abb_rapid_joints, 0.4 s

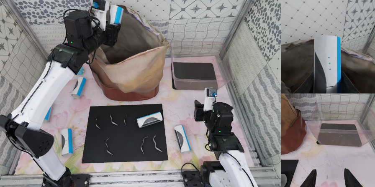R joints -1 38 23 -8 -1 0, 288 -302 180, 91 1 -42, 1 -100 0, 43. L joints -29 103 117 -25 -2 1, 490 62 442, 88 -43 -21, -44 -90 -1, 41. Camera -88 -40 850, 54 1 -84, -3 -100 -3
T_ROB_R: MoveAbsJ [-0.6,38.5,22.8,-8.2,-0.8,-0.3], vmax, fine, tool0;
T_ROB_R: g_MoveTo 43.4;
T_ROB_L: MoveAbsJ [-28.8,102.9,116.5,-24.8,-2.2,1.3], vmax, fine, tool0;
T_ROB_L: g_MoveTo 41.0;

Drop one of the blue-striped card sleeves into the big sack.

T_ROB_R: g_MoveTo 44.1;
T_ROB_L: MoveAbsJ [-28.9,103.0,116.4,-23.6,-1.9,1.5], vmax, fine, tool0;
T_ROB_L: g_MoveTo 39.3;
